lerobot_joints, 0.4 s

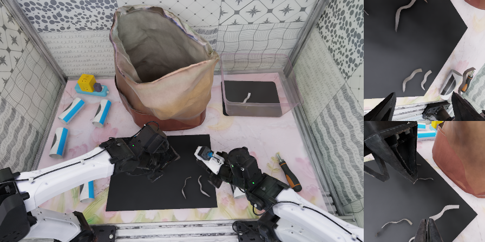R joints 40 46 19 -1 -10 -15, 204 -93 140, 54 69 -48, 83 -55 13, 2. L joints -53 82 57 -34 5 -86, 207 16 125, 21 -46 -86, 49 -71 50, 74. Camera -88 -40 850, 54 1 -84, -3 -100 -3
{"right_j1.pos": 39.6, "right_j2.pos": 46.1, "right_j3.pos": 18.5, "right_j4.pos": -0.9, "right_j5.pos": -10.5, "right_j6.pos": -15.3, "right_grip.pos": 2, "left_j1.pos": -52.6, "left_j2.pos": 82.4, "left_j3.pos": 57.2, "left_j4.pos": -34.3, "left_j5.pos": 5.3, "left_j6.pos": -85.6, "left_grip.pos": 85}

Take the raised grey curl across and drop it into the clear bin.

{"right_j1.pos": 19.1, "right_j2.pos": 53.6, "right_j3.pos": 32.8, "right_j4.pos": -4.8, "right_j5.pos": -7.5, "right_j6.pos": -12.3, "right_grip.pos": 0, "left_j1.pos": -60.4, "left_j2.pos": 92.6, "left_j3.pos": 66.3, "left_j4.pos": -37.5, "left_j5.pos": 0.1, "left_j6.pos": -88.5, "left_grip.pos": 85}
